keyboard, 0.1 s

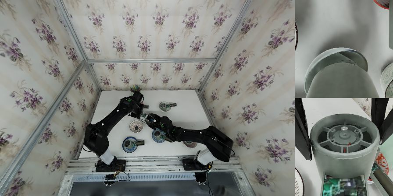R 12 728 415, -70 29 65, 53 -41 75, 53. L -51 710 452, 24 92 32, 30 -38 87, 59. Camera 896, 0 76 65, 100 -1 0

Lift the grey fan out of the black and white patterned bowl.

L> x41
